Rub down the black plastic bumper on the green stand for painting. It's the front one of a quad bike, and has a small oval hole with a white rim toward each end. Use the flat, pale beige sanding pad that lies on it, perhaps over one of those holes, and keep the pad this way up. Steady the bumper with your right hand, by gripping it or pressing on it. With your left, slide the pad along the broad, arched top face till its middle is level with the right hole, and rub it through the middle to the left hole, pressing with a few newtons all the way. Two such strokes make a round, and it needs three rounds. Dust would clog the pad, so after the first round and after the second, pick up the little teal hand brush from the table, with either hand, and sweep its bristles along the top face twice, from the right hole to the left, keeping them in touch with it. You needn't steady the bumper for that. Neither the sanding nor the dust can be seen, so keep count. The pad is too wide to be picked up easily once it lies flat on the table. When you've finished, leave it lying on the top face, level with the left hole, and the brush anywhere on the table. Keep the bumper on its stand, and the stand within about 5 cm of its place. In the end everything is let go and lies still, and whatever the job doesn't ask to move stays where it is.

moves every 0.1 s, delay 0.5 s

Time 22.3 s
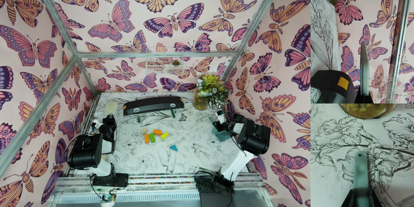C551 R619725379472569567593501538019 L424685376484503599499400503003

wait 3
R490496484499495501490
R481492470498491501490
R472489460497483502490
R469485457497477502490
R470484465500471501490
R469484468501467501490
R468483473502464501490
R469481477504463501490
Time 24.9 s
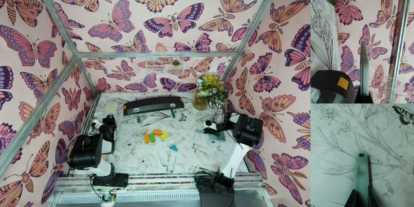C551 R594724359427568509509496599019 L424684376484503599499400503003

R496496491495498502490
R497496493496499502490
R498497496
R499499498
hold
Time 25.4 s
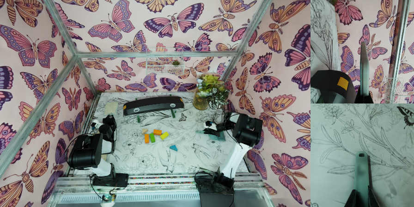C551 R594724358427568506506498600019 L424684376484503599499400503003

hold
hold
R500502501500501500539
R500503501499501500539
R499501500499502500529
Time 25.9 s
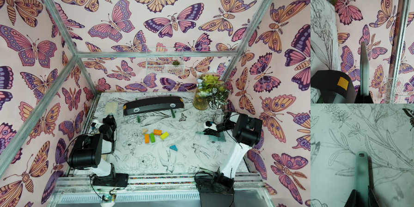C551 R593723356426567503506502600019 L424684376484503599499400503003

R499500500498503501500
R501490508499509500500
R503481516501515498500
R505477520501526497500
R506472523502536495500
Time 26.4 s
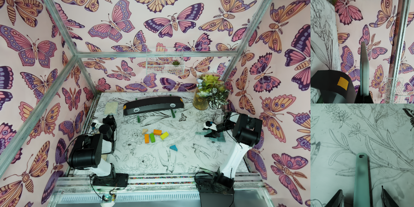C551 R593724356426567503505502600056 L424684376484503599499400503003

R506473519501546495500
R507477518500552495500
R507481516499557495500
R510484518499559494500
R513484518500561493500
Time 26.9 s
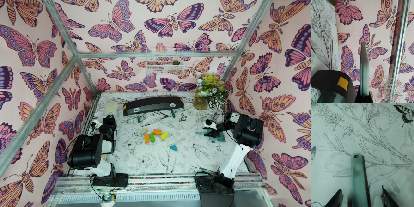C551 R593721357430570512523506597056 L424684376484503599499400503003

R516484518501562492500
R519480522506563492500
R521476525510564492500
R522475523517565492500
R522475520521565492500
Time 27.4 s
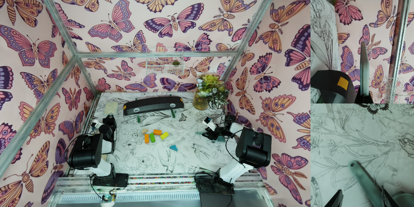C551 R590716353454579540574510566056 L424684376484503599499400503003

R521479512525564493500
R520480509528564493500
R518482505529563492500
R517484502530562491500
R517486498529561490500
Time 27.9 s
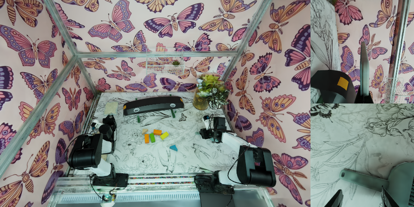C551 R588715354502583555600495503056 L424684376484503599499400503003

R516481498530559489500
R511476504531555488500
R507477505530550487500
R504484511526541488500
R502490514522532488500
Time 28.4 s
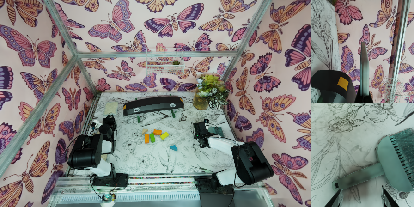C551 R587719351545573552585483450056 L424684376484503599499400503003

R506490508517521491500
R507488502513512493500
R509485497510506494500
R506486501509503495500
R504488505509501496500
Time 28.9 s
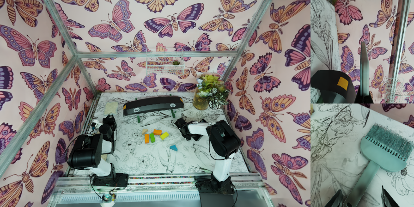C551 R584718357577555531544490411056 L424684376484503599499400503003

R502489506508500497500
R501491506507500497500
R500493505505500499500
R500495504504500500500
R500497503
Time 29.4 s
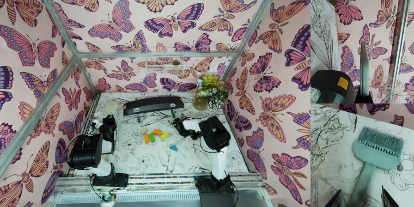C551 R586717356583550526534492406056 L424684376484503599499400503003

R499497502
R499498502
R499498502
R499498502
hold
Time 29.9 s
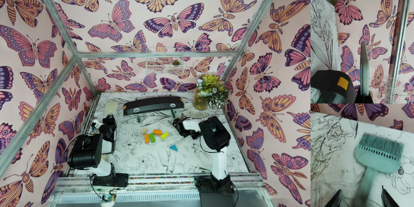C551 R587716357584546528533496406056 L424684376484503599499400503003

hold
hold
hold
hold
R498511501
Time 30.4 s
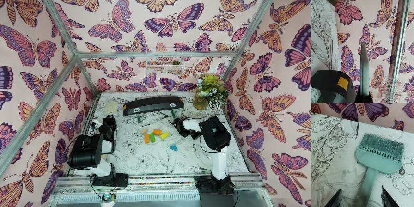C551 R586715358584546529533498406056 L424684376484503599499400503003

R496521502501500501500
R496526502
R497532500
R499531496496500499500
R500528494496500498500
R500522493496500498500
R501518493496500498500
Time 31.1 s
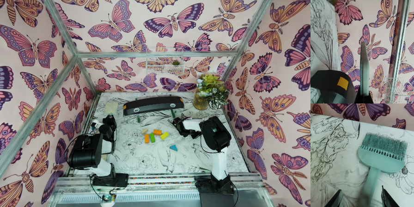C551 R586716359583547530533501406056 L424684376484503599499400503003

R501515493496500498500
R501514493496500498500
R502513493496500498500
R501513493496500498500
R501511494497500499500
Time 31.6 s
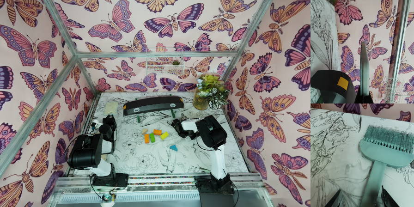C551 R585722360583547530533501406056 L424684376484503599499400503003

R501507495
R501503496
R501502497
R501502497
R501502497
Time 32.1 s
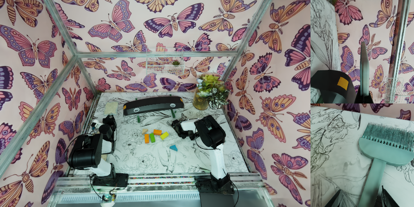C551 R585724359584546529534499406056 L424684376484503599499400503003

R501502498
R500502498
R500502499
R500502499
R500502499
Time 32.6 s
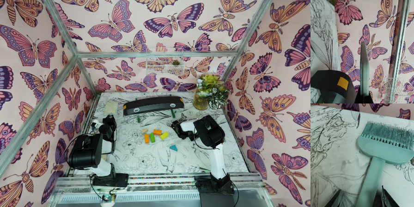C551 R585725359584546529534499406056 L424684376484503599499400503003

R500502499
R500502499
R500502499
hold
R500502499
hold
R500501499499500500460
R500501499499500500460
R500501499499500500464
R500501499499500500481
R500501499499500500482
R500501499499500500482
hold
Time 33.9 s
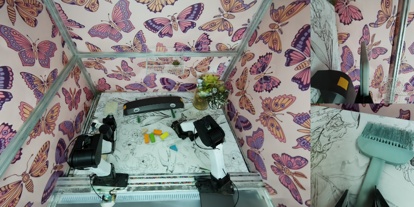C551 R585725359584545529534498406019 L424684376484503599499400503003

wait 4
R500500501500500500516
R499499502500499500516
R502498504500499501514
R504497508
R509498508503500502500
R513499507504501502500
R511500506504502502500
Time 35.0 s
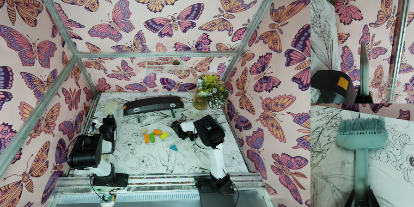C551 R586725358584545529534497406033 L424684376484503599499400503003

R506501505503501502500
R502501505503501503500
R500501504503501503500
R500501504503501503500
R500501504503501503500
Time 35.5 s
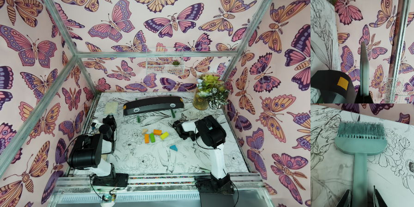C551 R589724359585544529534495406034 L424684376484503599499400503003

R500501504503501503500
R500501504503501503500
R500501504503501503500
R500501504503501503500
R500501504503501503500
R500501504503501503500
R500501504503501503500
R500501504503501503500
R500501504503501503500
R500501504503501503466
R500501504503501503466
R501501503503501503483
R500501503503501503483
R500501503503501503483
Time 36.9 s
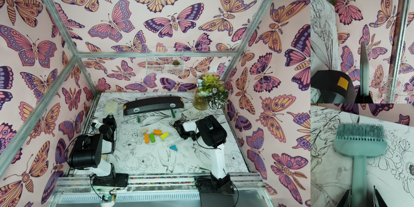C551 R589724359585544529535494406026 L424684376484503599499400503003

R500501503503501503490
R500501503503501503490
R500501503503501503490
R500501503503501503490
R500501503503502503490
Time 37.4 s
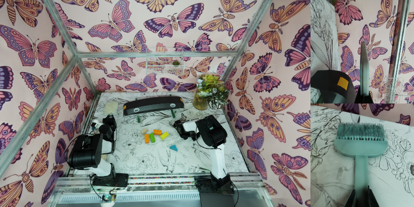C551 R589724359585544529535494407019 L424684376484503599499400503003

R500501503503502503490
R500501503503502503490
R500501503503502503490
R500501503503501503490
R500501503503501503490
R500501503503501503490
R500501503503502503490
R500501503503502503490
R501489501501502502490
R501478498500502501490
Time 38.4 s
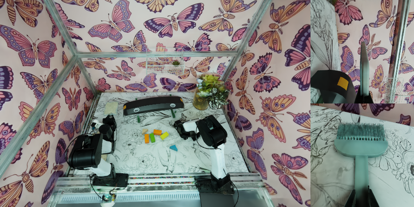C551 R589724359585544529535494407019 L424684376484503599499400503003

R500469501501501502490
R498461503503501501490
R499465505504500499490
R499469507505499496490
R501472507505499494490
R502472508506498493490
R502472508506498493490
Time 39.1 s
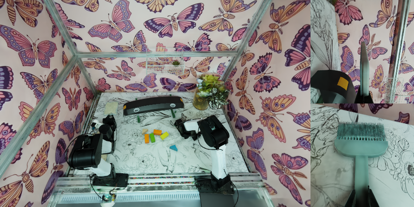C551 R589723358582550526533495406019 L424684376484503599499400503003

R502472508506498493490
R502474508506498493490
R503479508506498493490
R504485506505499493490
R504490504503499493490
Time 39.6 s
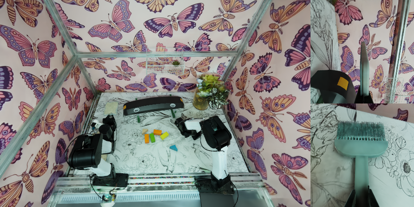C551 R588721358581553525533494406019 L424684376484503599499400503003

R503493503503499495490
R501496503502499497490
hold
hold
hold
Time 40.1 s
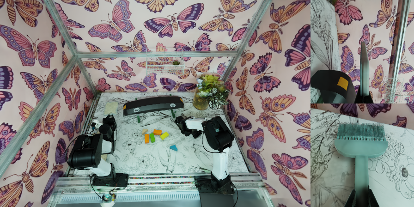C551 R589716359583549527533497406019 L424684376484503599499400503003

R499502500
R499502500
R499502500
R499502500
R499502499
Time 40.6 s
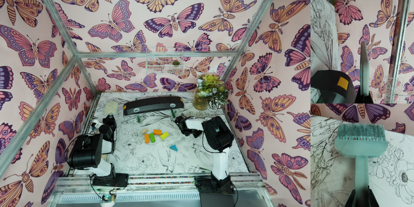C551 R590714360584546528533497406019 L424684376484503599499400503003

R500502499
R500502499
R492497502493486504490
R485493505487473507490
R482486503484465510490
R479481507486463512490
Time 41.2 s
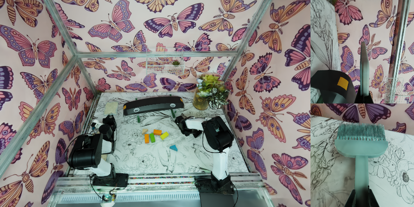C551 R589714360584546529533498406019 L424684376484503599499400503003

R479483506485462512490
R480487503485462511490
R480488501485462511490
R480488500485461512490
R478487500486461513490
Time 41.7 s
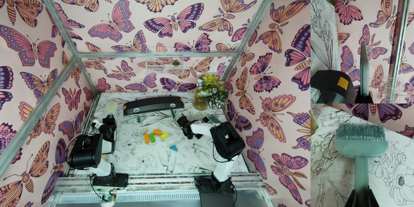C551 R587709358571556543557491418019 L424684376484503599499400503003

R477486499487461513490
R480486494486464511490
R483484490485467510490
R473463495490467508490
R461441500496466508490
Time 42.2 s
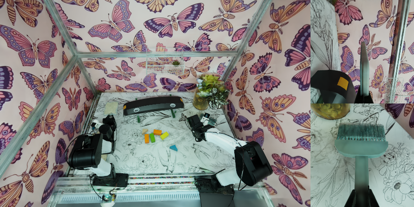C551 R583701356541572556586490450019 L424684376484503599499400503003

R451424506501466508490
R447420508504466509490
R446428521504472511490
R447438534504477512490
R448464552501485514490
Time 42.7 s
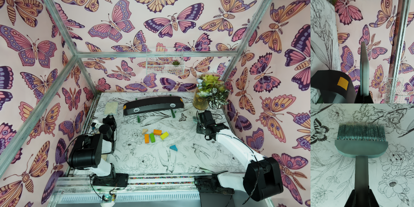C551 R577688353512583554599493489019 L424684376484503599499400503003

R451484562499491516490
R457502564495495515490
R460509564494497514490
R470514539490497511490
R478519515486496507490
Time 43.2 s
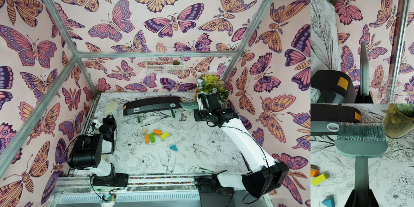C551 R562662363490579561599502514019 L424684376484503599499400503003

R485515502484496505490
R487509504485496505490
R487505509489497505490
R487507509491497506490
R489508504492497506490
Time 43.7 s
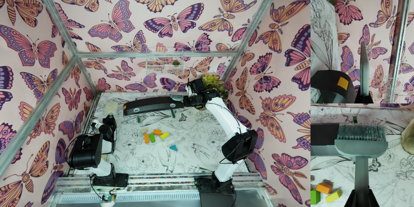C551 R551668383483585550598510516019 L424684376484503599499400503003

R490508503494497506490
R490508502496497506490
R490508502496498506490
R490508502497498506490
R490507503497498506490
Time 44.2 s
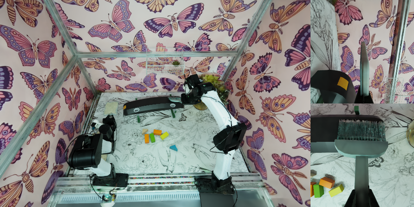C551 R549668385483590540598511516019 L424684376484503599499400503003

R491507503497498506490
R491506503498498505490
R493503502499498504490
R495500502
R496499502
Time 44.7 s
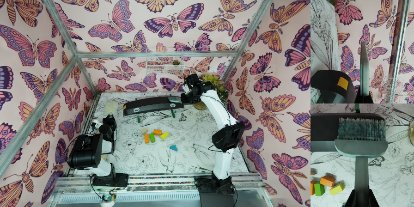C551 R549669385482591538598512516019 L424684376484503599499400503003

R497499502
R497499501
R498499501
hold
hold
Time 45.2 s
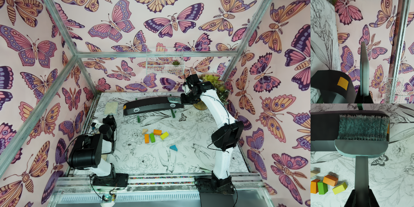C551 R548670385479591536597517516019 L424684376484503599499400503003

hold
hold
R485498501506498497490
R471496501511496495490
R452498494514491492490
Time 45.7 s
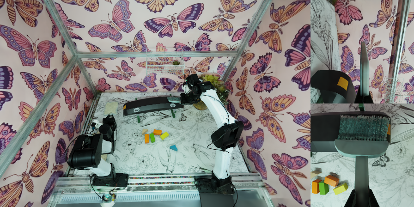C551 R548670386478590536597517516019 L424684376484503599499400503003

R442497486515488492490
R437496480514486493490
R437499478513485493490
R441502480512484492490
R445505482511484491490
R448509486511484491490
R449515492510485490490
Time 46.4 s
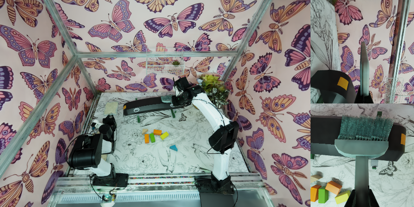C551 R529672384479586547595507530019 L424684376484503599499400503003

R451517497510486491490
R450516497509486491490
R458520494506488491490
R465524492504490489490
R461510501507493496490
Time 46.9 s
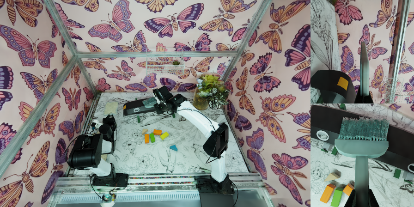C551 R502674376472581552585496552019 L424684376484503599499400503003

R452496509511494502490
R467489506513496507490
R487481503515497510490
R528482499511503509490
R557476498507508509490
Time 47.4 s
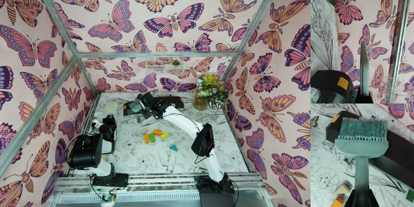C551 R482679375466576555575486565019 L424684376484503599499400503003

R573468500501514508490
R581462508497519507490
R585460515495524508490
R589464512492525507490
R590468509489524508490
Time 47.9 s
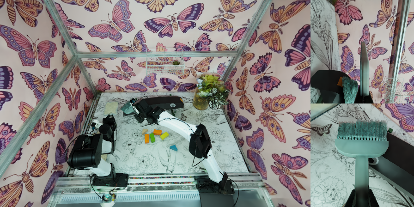C551 R479682371457569558572487569019 L424684376484503599499400503003

R590471508488524508490
R591476510487523508490
R591480510486522508490
R588483511487521507490
R584481511488520506490
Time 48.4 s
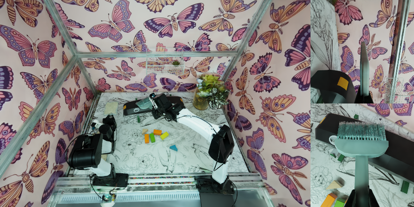C551 R506674376465573559586498552019 L424684376484503599499400503003

R561488501487514502490
R537497493485508500490
R514506492484502498490
R504511493483499497490
R505505498488500496490
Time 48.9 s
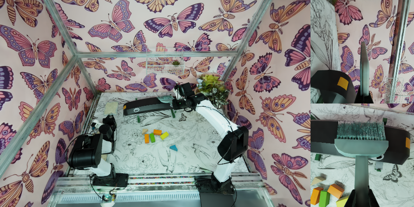C551 R541670384474581553596515525019 L424684376484503599499400503003

R507503499491501496490
R509503496493501496490
R510503494495502496490
R510503493496501496490
R510503493497502496490
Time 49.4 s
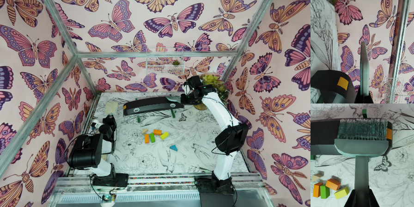C551 R547670387474587541596520518019 L424684376484503599499400503003

R511503494497502496490
R511503494497502496490
R510503494497501497490
R508502494498501497490
R506501495498501498490
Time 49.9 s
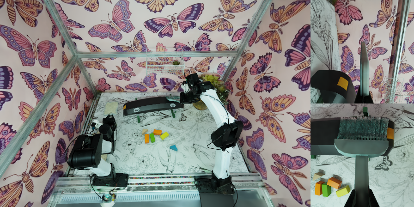C551 R546670387474589538596520518019 L424684376484503599499400503003

R504501496
R503500497
R502500498
R502499498
R501499498
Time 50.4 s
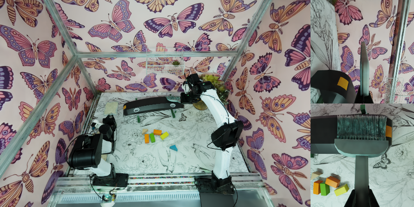C551 R548670387476590537597519517019 L424684376484503599499400503003

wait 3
R483497500506498497490
R466494501512495494490
R447496495516490493490
R433495490517487494490
R425497490517483496490
R420501490516481498490
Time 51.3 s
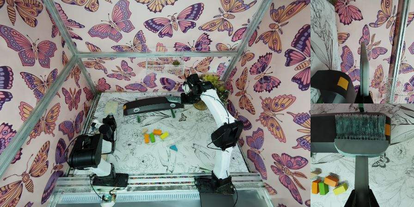C551 R548671386477590536597518517019 L424684376484503599499400503003

R421504491514480499490
R422506492514479499490
R421509493513478498490
R422516497512478497490
R425520501511480497490
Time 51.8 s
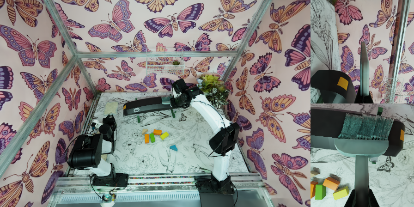C551 R529671380485587547595500531019 L424684376484503599499400503003

R426518502510480499490
R433521498507481498490
R440525496505483497490
R435511503508486502490
R427497511513488509490
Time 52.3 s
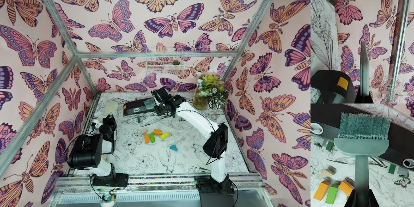C551 R504675375479582553585489552019 L424684376484503599499400503003

R450498503512491509490
R478499495510493508490
R492494496508496507490
R493487498507496506490
R490488501505496505490
